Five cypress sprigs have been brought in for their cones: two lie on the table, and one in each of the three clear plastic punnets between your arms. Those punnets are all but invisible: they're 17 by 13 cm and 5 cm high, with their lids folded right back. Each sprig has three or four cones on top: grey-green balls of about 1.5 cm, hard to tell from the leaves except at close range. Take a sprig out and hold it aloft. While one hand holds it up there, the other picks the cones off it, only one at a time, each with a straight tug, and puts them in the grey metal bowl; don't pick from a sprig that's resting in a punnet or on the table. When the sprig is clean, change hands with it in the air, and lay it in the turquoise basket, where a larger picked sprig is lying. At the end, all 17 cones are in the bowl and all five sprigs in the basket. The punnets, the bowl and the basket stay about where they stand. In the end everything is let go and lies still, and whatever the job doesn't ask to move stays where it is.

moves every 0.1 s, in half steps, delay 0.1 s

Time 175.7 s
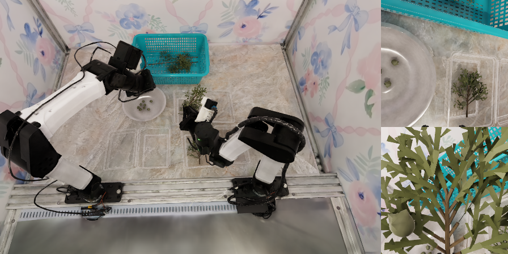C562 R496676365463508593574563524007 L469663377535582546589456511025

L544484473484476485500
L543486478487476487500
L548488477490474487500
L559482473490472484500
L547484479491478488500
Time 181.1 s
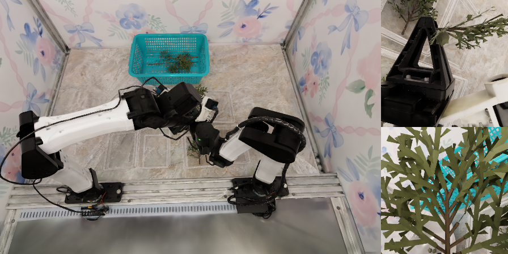C562 R497675366464507593573565524007 L503657345539579547569441542013

R496506499 L467466568508520503490
R497502498 L485464542507522501490
L485472539508524503490
L480480542506526505490
L469486552507526508490
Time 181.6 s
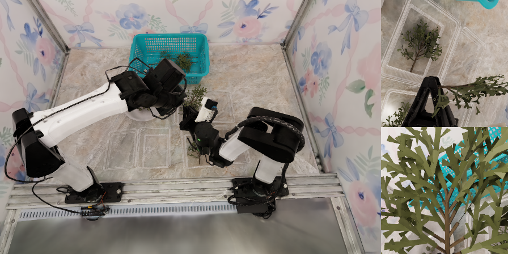C562 R496676365463508593573564524007 L493657360536581546576445536013

L477486546505520507490
L474490533505522507490
L468492528507524508490
L453496531508526509490
L460496525507520508490
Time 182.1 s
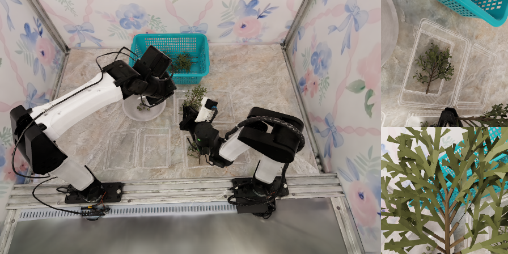C562 R496676365463508593573564524007 L484659369533583545582451530013

L456500514507522508490
L454498507508524506490
L439504506508526506490
L454488507510520503490
L457484509513522503490
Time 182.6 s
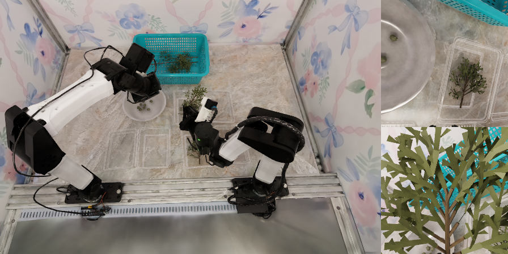C562 R496676365463508593573564524007 L469667373528587540589461524013

L457486509513524503490
L445498508513524505490
L456492511513518503490
L467500513515522504490
L472508516516526505490
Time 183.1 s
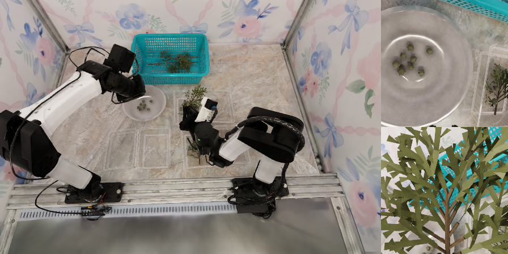C562 R496676365463508593573564524007 L456672375524589538593468517013

L464522520517526508490
L474510520518520504490
L493516525519522505490
L508528529519524505490
L507548533518524506490
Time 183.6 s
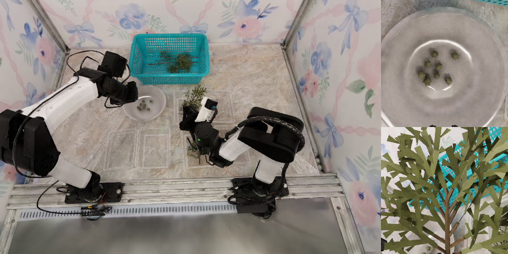C562 R496676365463508593573564524007 L447681376521590537597475506013

L508558535517520508490
L513552535515518507490
L520536536516516505490
L520516536518512504490
L520510533517510501490
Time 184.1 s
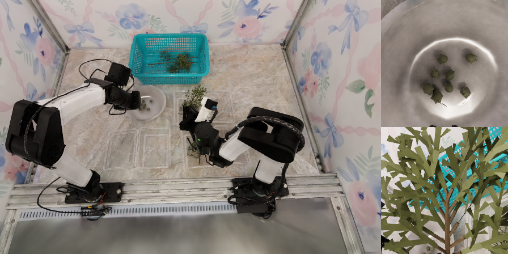C562 R496676365463508593573564524007 L447695378519591537598482495013

L517508526514508501490
L517508524513508500490
L517508521512506501490
L518506519510506500490
L519500518510506500490
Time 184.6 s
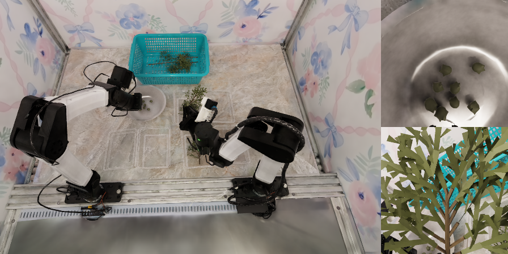C562 R496676365463508593573564524007 L446699380517591539598484493013

L519500518508506499490
L519502515508506499490
L517502514508506499490
L517498511507504498490
L519492512507504498490
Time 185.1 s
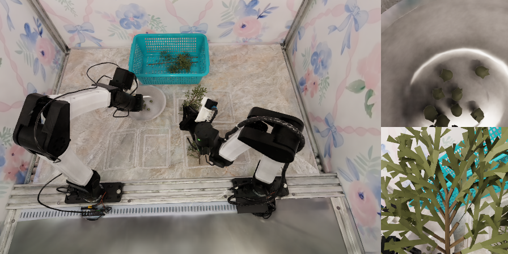C562 R496676365463508593573564524007 L447702380517590539599486491013

L519488512508504496490
L519488512508504496490
L519488512508504496490
L515490510505504497490
L509492507
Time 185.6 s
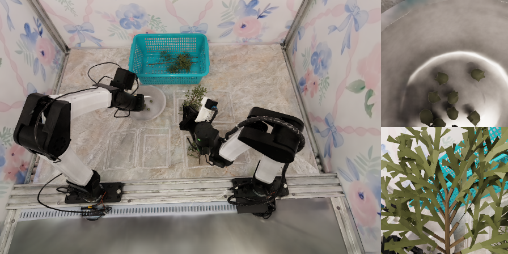C562 R496676365463508593573564524007 L448702381517590541598486489013

L505494507
L503494505
L502496504
L502496504
L502496504
L502496504
L502496504
L502496504
hold
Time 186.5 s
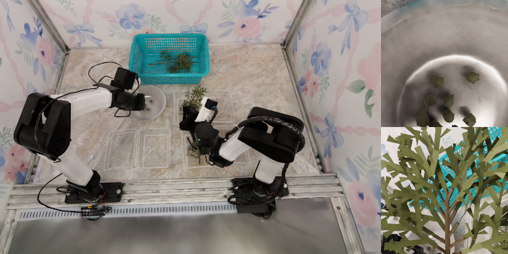C562 R496676365463508593573564524007 L449701382518589542598485488013

hold
hold
hold
L500500497500498500514
L500500497500498500512
L498500499500498500510
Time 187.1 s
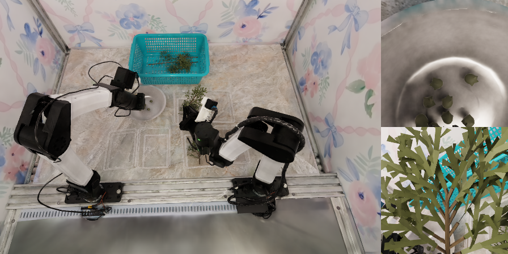C562 R496676365463508593573564524007 L449701382519589542598485488019

hold
hold
hold
L498484496498496499500
L497466495497494498500
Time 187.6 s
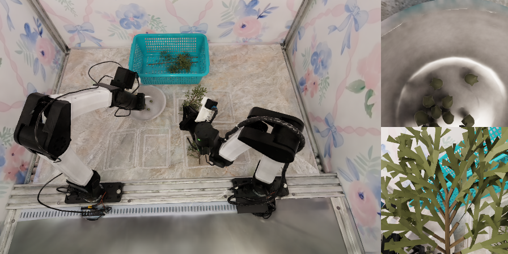C562 R496676365463508593573564524007 L449701382519589542598485488025

L495424491495486493500
L494384488495480491500
L502354481494476488500
L508350471491472485500
L534376453484470485500
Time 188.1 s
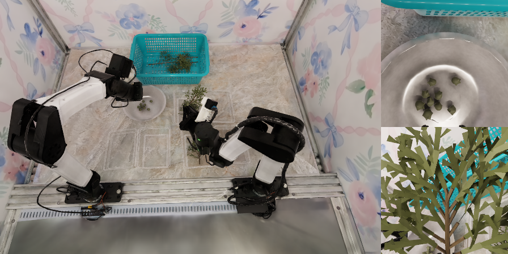C562 R496676365463508593573564524007 L450679384520587545598478498025

L555402439475468486500
L569438437474470487500
L566464445476470491500
L559490454478468496500
L530510468482474501500
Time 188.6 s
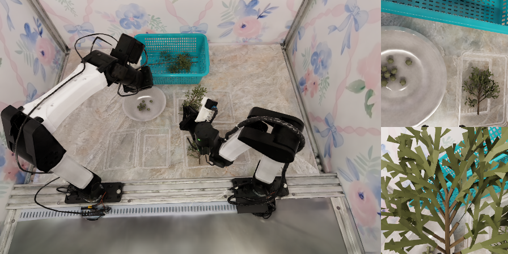C562 R496676365463508593573564524007 L466662378525587542594468510025

L533502475484476500500
L543492478488476499500
L560482478490474497500
L544490479491480498500
L538494474490478500500
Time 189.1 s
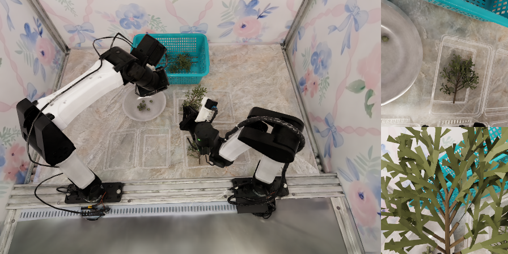C562 R496676365463508593573564524007 L479660373525589538591465521025

L537494468490476500500
L551488464491474498500
L556490445490476497500
L545494436490474497500
L526498441490474500500
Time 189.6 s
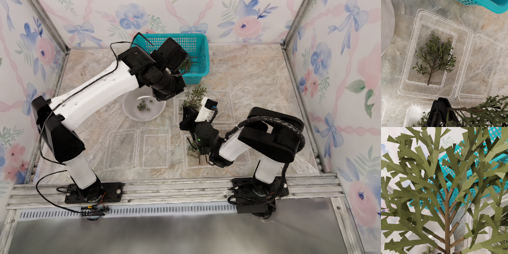C562 R496676365463508593573564524007 L492656365526589537587462531025

L520520455490474500500
L516538470492476501500
L508544483495480503500
L501554498495486506500
L499552512498490506500
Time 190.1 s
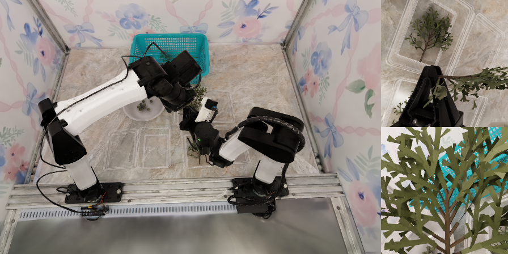C562 R496676365463508593573564524007 L499658357526590535582460542025

L498550519501492506500
L499542517501494506500
L496536518501496506500
L495532516501496506500
L490534515501496506500
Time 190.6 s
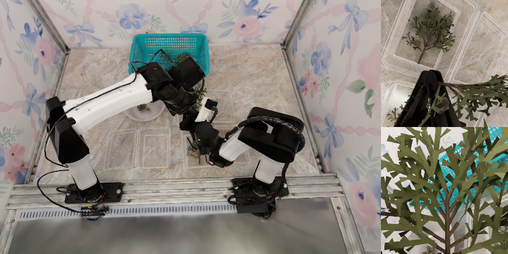C562 R496676365463508593573564524007 L501664358526590536581460543025

L489536514499496507500
L490534513499496507500
L490532513499498507500
L489532511499498507500
L487528510498498509500
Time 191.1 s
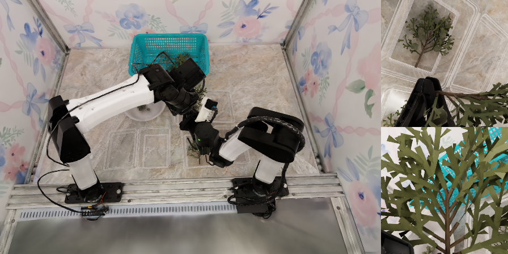C562 R496676365463508593573564524007 L502666360526590536580459544025

L487526507498498509500
L486522505498498509500
L486518505499498507500
L486518505499498507500
L486518505499498507500
L486516505499500507500
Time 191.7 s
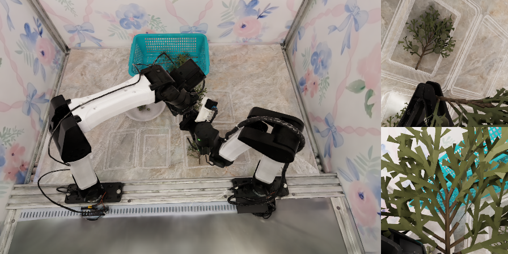C562 R496676365463508593573564524007 L501668360525590536580460544025

L490514503499500507500
L493508502
L496504499
L497500498
L497500498
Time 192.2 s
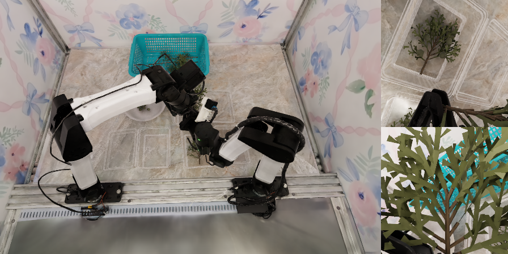C562 R496676365463508593573564524007 L500669361522591536581462545025

L498500496
L498500496500500500476
L498500496498500499476
L503484474500500500489
L507466452500500500490
